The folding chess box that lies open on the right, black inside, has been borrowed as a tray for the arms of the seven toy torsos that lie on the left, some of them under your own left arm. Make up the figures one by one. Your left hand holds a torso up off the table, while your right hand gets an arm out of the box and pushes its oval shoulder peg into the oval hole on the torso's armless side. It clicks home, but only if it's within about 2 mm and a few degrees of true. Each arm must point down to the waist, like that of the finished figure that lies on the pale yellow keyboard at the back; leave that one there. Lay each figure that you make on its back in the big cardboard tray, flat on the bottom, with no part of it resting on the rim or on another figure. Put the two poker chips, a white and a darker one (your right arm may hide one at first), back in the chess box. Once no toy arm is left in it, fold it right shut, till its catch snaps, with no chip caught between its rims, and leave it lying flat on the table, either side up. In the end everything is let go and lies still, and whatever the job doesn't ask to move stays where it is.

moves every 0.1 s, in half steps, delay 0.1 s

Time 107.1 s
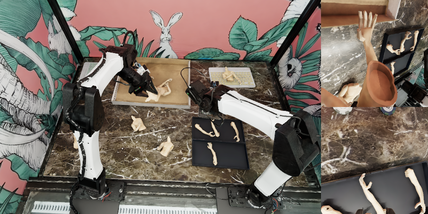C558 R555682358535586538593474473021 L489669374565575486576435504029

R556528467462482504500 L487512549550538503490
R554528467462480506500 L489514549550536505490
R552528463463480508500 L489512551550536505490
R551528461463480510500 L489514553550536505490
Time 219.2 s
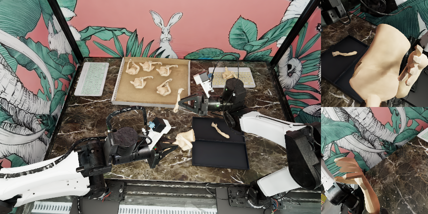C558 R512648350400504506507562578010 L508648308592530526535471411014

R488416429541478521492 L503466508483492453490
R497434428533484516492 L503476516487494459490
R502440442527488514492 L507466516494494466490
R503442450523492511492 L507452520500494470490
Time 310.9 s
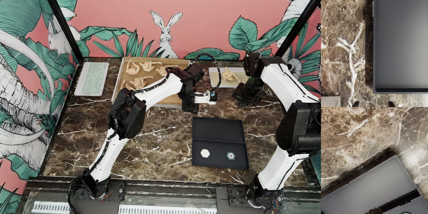C558 R583679364500600501576501435000 L536691366541591495491499400027

R500504498
R500504498
R500504498
R500504498
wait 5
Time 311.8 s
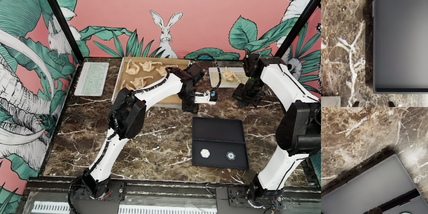C558 R583679363500600500576500435000 L536691366541591495491499400027

hold
L506514500
L514528499
L522548499
L526558498500500498500
L526558496
L520550497
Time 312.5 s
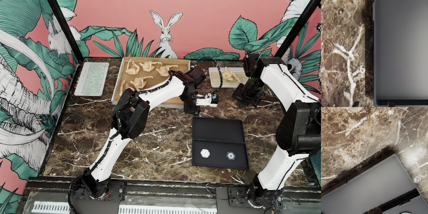C558 R583679363500600500576500435000 L539697366542591495490499401027

L518540499
L514534501
L510530499
L508530497
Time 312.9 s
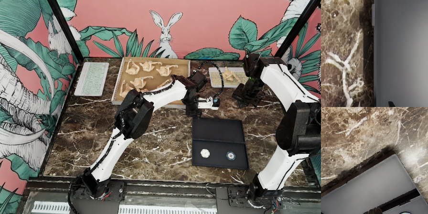C558 R583679363500600500576500435000 L542702366543590496490500401027

L508530497
L506530496
L506530496
L502524496
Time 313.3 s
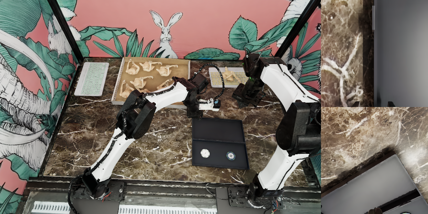C558 R583679363500600501576500435000 L543705366543590496490500401027

L502516498
L500512498
L498512498
L498512498
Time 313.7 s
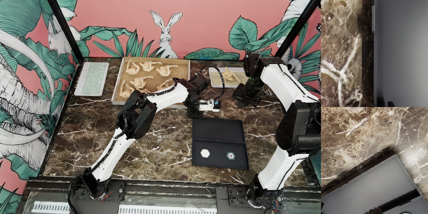C558 R583679363500600501576500435000 L544706366543590496490500400027

L498512498
L498512498
L496512498
L498508498
L498504498
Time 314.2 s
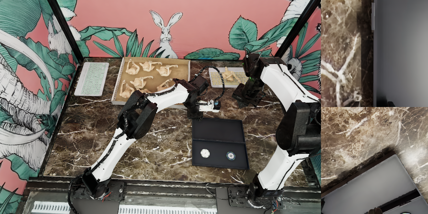C558 R583679363500600501576500435000 L544707366543590496490500400027

hold
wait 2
L500498500500500500495
L500498500500500500495
L500498500500500500492
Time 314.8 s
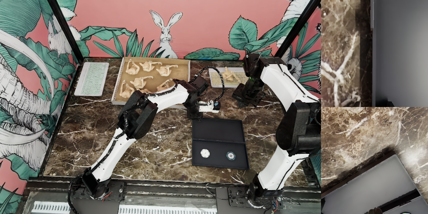C558 R583679363500600501576500435000 L544708366542591496491500400024

L500498500500500500492
L500498500500500500492
L500498500500500500493
L500498500500500500494
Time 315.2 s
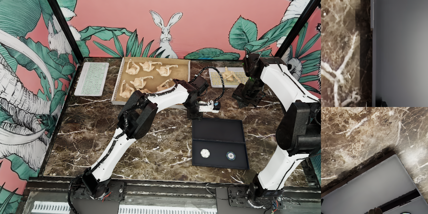C558 R583679363500600501576500435000 L544708366542591496491500400013

L500498500500500500495
L500498500500500500495
L500498500500500500495
hold
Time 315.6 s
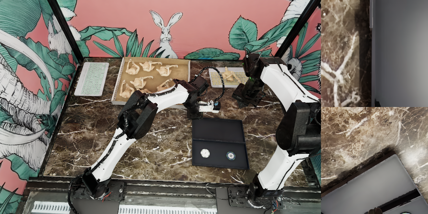C558 R583679363500600501576500435000 L544708365542591496491500400003

hold
hold
L500498500500500500506
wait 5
L500490500508500499500
L500482502516500499500
L500466500532500498500
L500450500546500497500
L504438498557502494500
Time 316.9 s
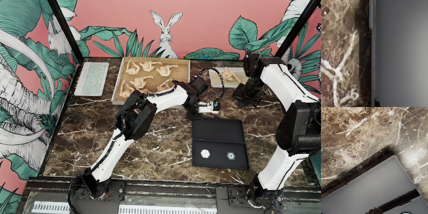C558 R583679363500600501576500435000 L543706365543590501492505400003

L506432500563502494500
L506432500565504494500
L506434502565504494500
L506434498565504494500
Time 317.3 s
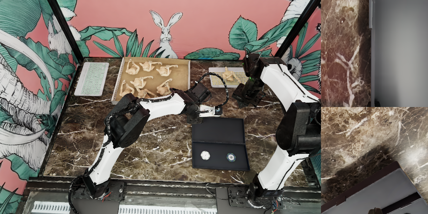C558 R583679363500600501576500435000 L542699363544586524493530405003

L504436494565504494500
L505438488565504494500
L503440486565502494500
R500512498 L501444482563502494500
